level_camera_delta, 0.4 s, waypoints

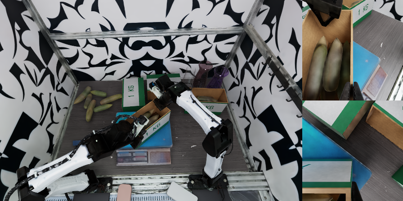R 38 743 491, -27 91 32, 76 0 65, 4. L -44 709 312, 61 59 53, 65 1 -76, 4. Camera 959, -1 82 57, 100 1 0

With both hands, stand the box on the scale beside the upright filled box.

R500494499501498502496 L500502500499499500496
